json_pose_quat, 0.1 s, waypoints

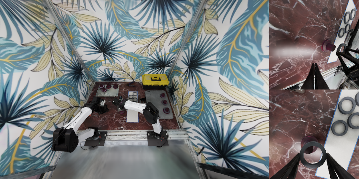R 256 58 85, 35 11 -93, 26 -97 -1, 65. L 223 210 97, 23 -44 -87, 22 -84 49, 0. Camera -110 -56 888, 62 -2 -79, -2 -100 2
{"right": {"position": [0.256, 0.058, 0.085], "rotation": [0.031, -0.974, -0.126, -0.183], "gripper": 0.065}, "left": {"position": [0.223, 0.210, 0.097], "rotation": [0.244, 0.956, 0.139, 0.085], "gripper": 0.000}}

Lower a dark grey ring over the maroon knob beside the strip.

{"right": {"position": [0.258, 0.067, 0.093], "rotation": [0.026, -0.973, -0.121, -0.196], "gripper": 0.024}, "left": {"position": [0.225, 0.209, 0.094], "rotation": [0.244, 0.957, 0.133, 0.084]}}
